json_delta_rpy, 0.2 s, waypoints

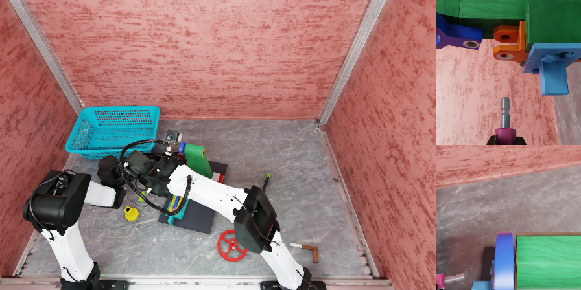R 366 55 225, 86 -21 -47, -23 -97 0, 10. L 413 130 152, 57 -82 -1, -3 -1 -100, 13. Camera -123 -66 882, 63 -1 -78, 0 -100 1

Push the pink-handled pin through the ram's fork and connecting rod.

{"right": {"position": {"x": 0.1, "y": -0.2, "z": 0.2}, "rotation": {"roll": 0.0, "pitch": -0.1, "yaw": 0.0}, "grip": 0.00}, "left": {"position": {"x": 1.5, "y": -10.7, "z": 3.5}, "rotation": {"roll": 0.9, "pitch": -1.8, "yaw": -2.2}, "grip": 0.00}}
